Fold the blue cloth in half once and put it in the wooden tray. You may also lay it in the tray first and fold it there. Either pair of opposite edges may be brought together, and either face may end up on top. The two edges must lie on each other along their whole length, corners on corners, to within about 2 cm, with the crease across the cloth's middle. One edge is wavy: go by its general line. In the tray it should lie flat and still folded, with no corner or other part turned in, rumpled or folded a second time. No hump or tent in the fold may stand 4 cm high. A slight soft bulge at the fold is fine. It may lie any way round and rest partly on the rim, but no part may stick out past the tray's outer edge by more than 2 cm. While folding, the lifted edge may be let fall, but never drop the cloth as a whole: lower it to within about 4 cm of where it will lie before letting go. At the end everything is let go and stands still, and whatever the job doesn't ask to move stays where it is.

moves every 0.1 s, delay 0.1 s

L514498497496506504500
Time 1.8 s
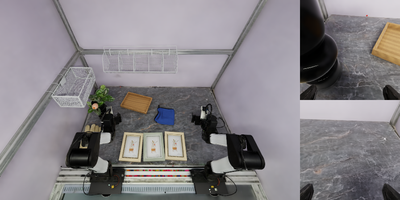C551 R594697378504538592600496497091 L428699376476542587597507524091

L528496495493512508500
L539493492490518511491
L543490492489520513491
L542492493488520514491
L542494493487520515500
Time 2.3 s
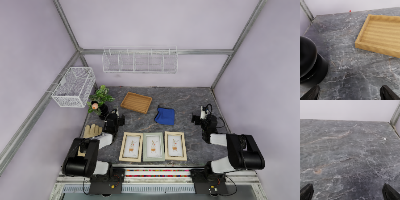C551 R594697378504538592600496497091 L440698373487548587598517505082

L542498492486520515494
L541498491486520515500
L540498492487520515493
L540498492487520515495
L540499493487520515494
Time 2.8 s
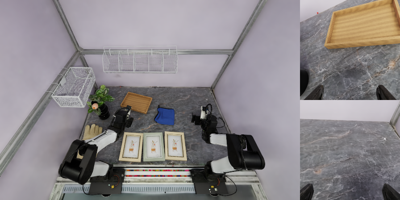C551 R594697378504538592600496497091 L457696371500559581593530478073

L541502493487520516500
L540508493486520516493
L540510492485520516495
L539509494486520516493
L540507494486521516495
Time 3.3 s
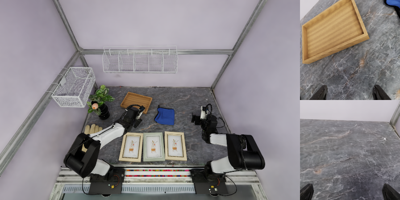C551 R594697378504538592600496497091 L476696369510572569574541447062

L540507493486521516493
L540508493486521516500
L540509492486521516494
L539510491485521516500
L538510490485521516493
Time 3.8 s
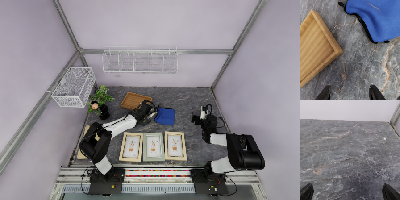C551 R594697378504538592600496497091 L495697370513582555549543424052

L538510489485522516495
L537510488484522516494
L536511487484522516500
L521509487487515513500
L517510486488514513495
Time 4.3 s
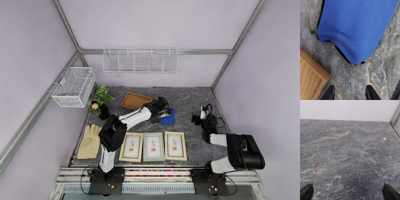C551 R594697378504538592600496497091 L512698370512590541522538410043

L514509486488513512495
L518508490489513511500
L512508488490510509500
L507508487491509509500
L505508488491508509500
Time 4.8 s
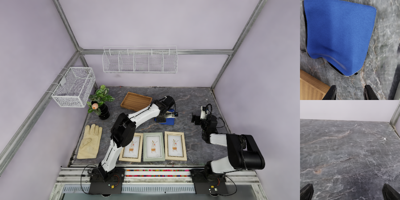C551 R594697378504538592600496497091 L521699369508595530503530405038

L507506491492508508500
L507507491493507507500
L504508490493506507500
L504507490493506506500
L504507491493506506500
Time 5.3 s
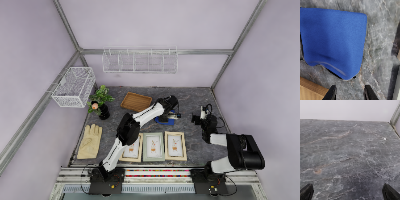C551 R594697378504538592600496497091 L526700368505597526494526404038

L504507491493506506500
L502507490494504505500
L499507490495503505500
L496506490495502504500
L497505493496501503500
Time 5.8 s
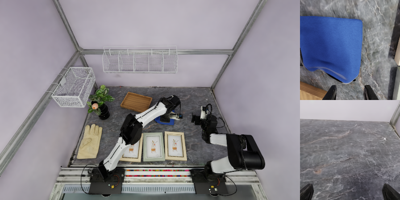C551 R594697378504538592600496497091 L528700368503597523489523403038

L498505494496501503500
L498505494497501502500
L498505495497501502500
L498504496
L498504496
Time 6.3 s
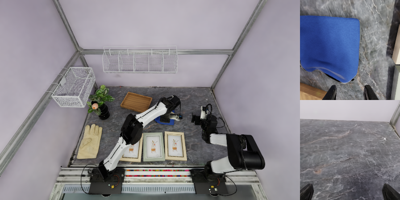C551 R594697378504538592600496497091 L528700367502598521489521403038

L500503498
hold
hold
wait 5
L501511502497500500500
L501524503494501501500
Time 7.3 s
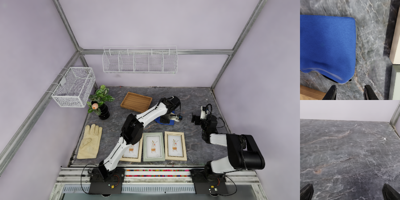C551 R594697378504538592600496497091 L528702366501598519488519403038

L500523502494500501500
L499526500493501501500
L497521501493500500500
L498518503494500500500
L497513503495500500500
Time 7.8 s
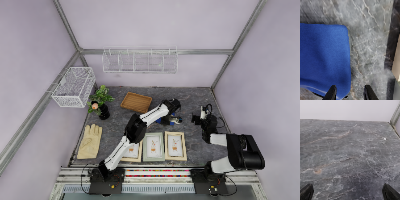C551 R594697378504538592600496497091 L529711366500599512485512402038

L497512501496500500500
L497510500
L497510501
L497510501
L495512501
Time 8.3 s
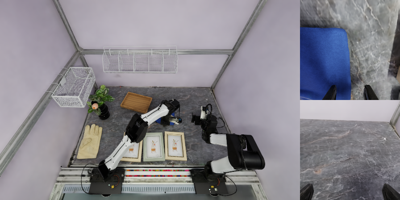C551 R594697378504538592600496497091 L530715366500600509485509402038

L495515500
L495516500
L495517501
L495514501
L495510501499499501479
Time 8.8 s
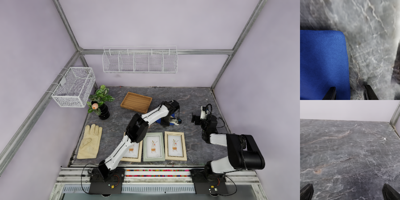C551 R594697378504538592600496497091 L530718366500600509485509402038

L494509500499499501479
L494509499498499502489
L493509496497500502500
L493509497497500502500
L493509497497500502500
L493509497497499502482
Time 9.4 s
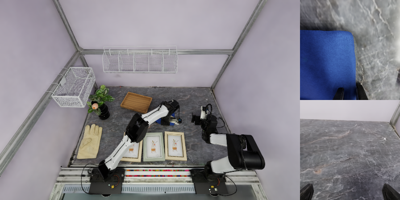C551 R594697378504538592600496497091 L530718367502599510485510402018

L493508497498499502482
L493510498498499503492
L494508499499499502492
L494508499499499502492
L494508499
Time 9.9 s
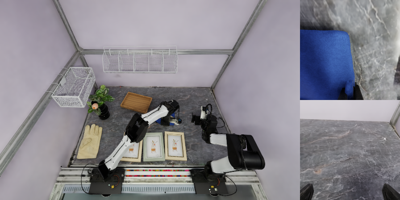C551 R594697378504538592600496497091 L530718367502600509485509402009

L494508499498499503492
L494508499498499503492
L494508499498499503492
L494508499498499503492
L494508499498499503492
L494508499498499503492
L494508499498499503492
L494508499498499503492
L494508499498499503492
L494508499498499503492
L494508499498499503492
L494508499498499503492
L495500500507499502492
L495492501515499500492
L496485502522499499492
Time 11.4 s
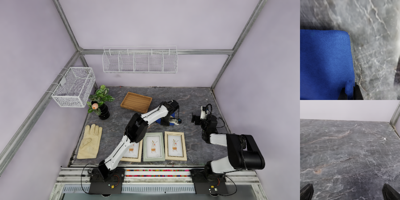C551 R594697378504538592600496497091 L530718367503599510485510402009

L497477506526498499492
L504469510530498497492
L507461514532498495492
L509455517534498493492
L512449520536498491492
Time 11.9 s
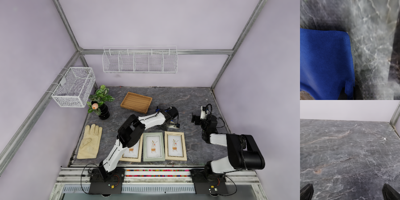C551 R594697378504538592600496497091 L525717363501594535483534408009

L514445523538498489492
L517439525539498487492
L518436526540498486492
L518433526540498486492
L517432525540498486492
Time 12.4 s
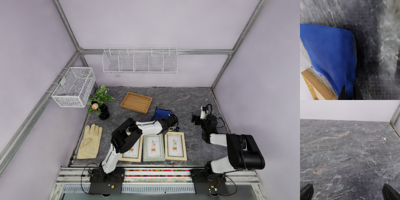C551 R594697378504538592600496497091 L525713364504578563481562424009

L516430523540498485492
L515419520537498485492
L515424518529497485492
L515429516522496486492
L512425512522497486492
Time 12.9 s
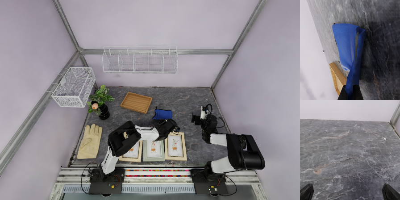C551 R594697378504538592600496497091 L526704368509556583482582446009

L507415507527497487492
L506421505524498487492
L504410505528497486492
L504424506522497486492
L489425504521498487492
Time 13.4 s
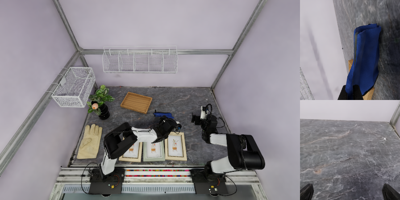C551 R594697378504538592600496497091 L527693369512541590484591461009

L476425503519500487492
L479431503516500487492
L476437506513501486492
L473447507510502486492
L463457505507504489492
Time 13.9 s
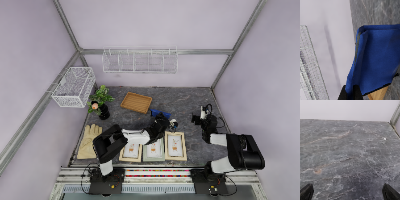C551 R594697378504538592600496497091 L519681368515530594485595473009

L474458505507503489492
L477456504508504488492
L475459503507505488492
L466462502507506489492
L475460504508504489492
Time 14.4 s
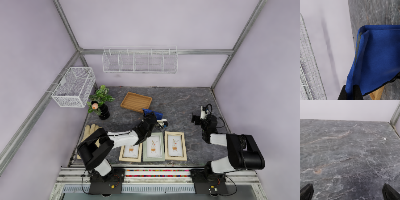C551 R594697378504538592600496497091 L505681369519532593485594471009

L477461504508505490492
L476463504507507491492
L469466503506508492492
L475464505507505492492
L479467505506506493492
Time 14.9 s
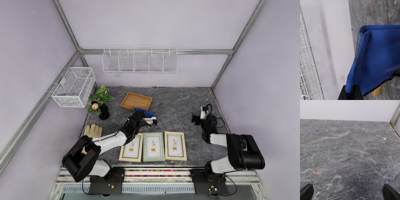C551 R594697378504538592600496497091 L489679371522534592487594469009

L478471506504506494492
L470473507503505495492
L465473510502503496492
L468475510501505497492
L471477511501505498492
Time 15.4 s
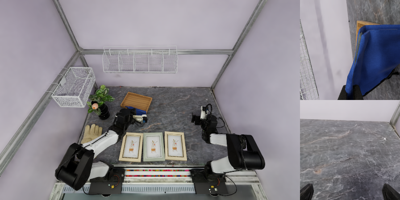C551 R594697378504538592600496497091 L474679374523538589488592464009

L474474518501505498492
L477470526502505499492
L484470526503505499492
L496477532502505500492
L508480538501505500492
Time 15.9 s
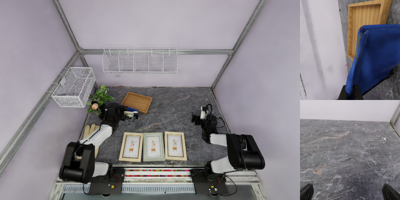C551 R594697378504538592600496497091 L458682381523549584487587452009

L510477534503504500492
L511476533504502500492
L512474530505501499492
L512473534506501499492
L510472528507500499492
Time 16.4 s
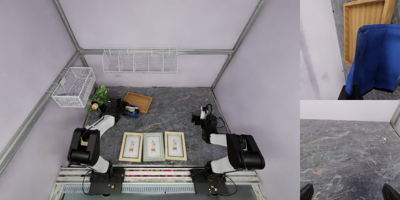C551 R594697378504538592600496497091 L460686391525557579484582446009

L509472524507500499492
L508471523507499499492
L507470524507499499492
L506470523508499499492
L506470521508499499492
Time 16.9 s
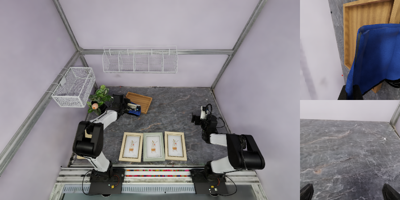C551 R594697378504538592600496497091 L462687397525559576483580443009

L506470520508499499492
L507470521508499499492
L507469521508499499492
L506469519508499499492
L504468515509499499492
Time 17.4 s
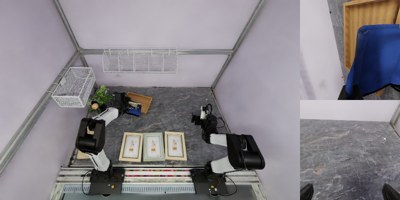C551 R594697378504538592600496497091 L463688400525561575482579441009

L504468513509498499492
L504468512510499499492
L504468513510499499492
L504467513510499498492
L503469512509499498492
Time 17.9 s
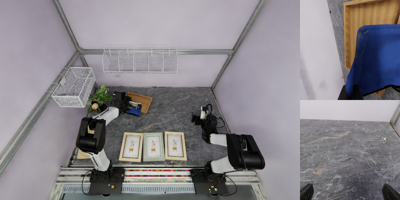C551 R594697378504538592600496497091 L464688401525562575482579441009

L502475509508499498492
L501482505506499499492
L500487502504499499492
L500489501
L500492500
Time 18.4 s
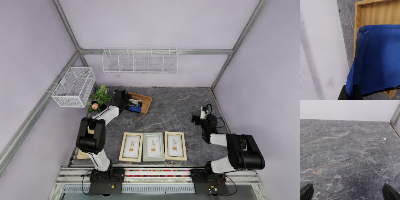C551 R594697378504538592600496497091 L464683404525557579483582446009

L500495500
hold
hold
L500502500
L500502499
